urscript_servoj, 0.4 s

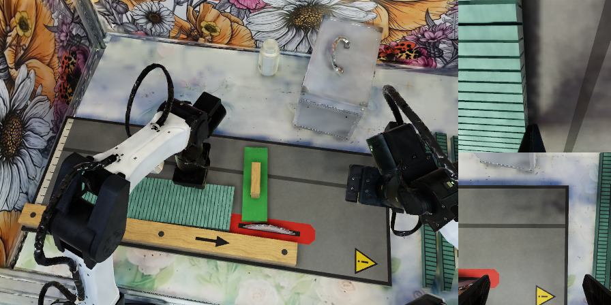R joints 27 68 64 -65 13 30, 245 -225 198, 41 -4 -91, -11 -99 0, 92. L joints -27 112 82 -64 3 -111, 303 140 65, -7 -1 -100, 99 -11 -7, 0. Camera -37 37 896, 45 3 -89, 3 -100 -2
servoj([0.4631, 1.1926, 1.1243, -1.1384, 0.2199, 0.5280]) # right
rq_move(3) # right
servoj([-0.4641, 1.9514, 1.4333, -1.1146, 0.0455, -1.9384]) # left
rq_move(255) # left

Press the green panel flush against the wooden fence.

servoj([0.4631, 1.1926, 1.1243, -1.1375, 0.2199, 0.5280]) # right
rq_move(0) # right
servoj([-0.4698, 1.9426, 1.4181, -1.2598, 0.0850, -1.9239]) # left
